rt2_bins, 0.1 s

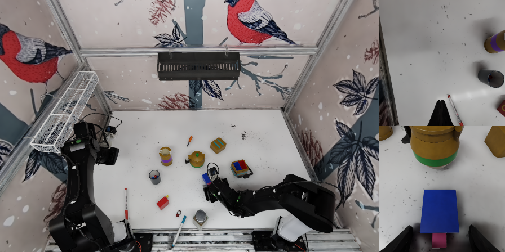R 237 -54 14, 69 30 -66, 41 -91 1, 69. L 289 372 192, 41 -8 -91, -18 -98 0, 0. Camera -119 49 883, 64 0 -77, -1 -100 -1

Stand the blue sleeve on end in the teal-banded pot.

0 127 127 128 128 128 128 60 128 128 128 128 128 128 255
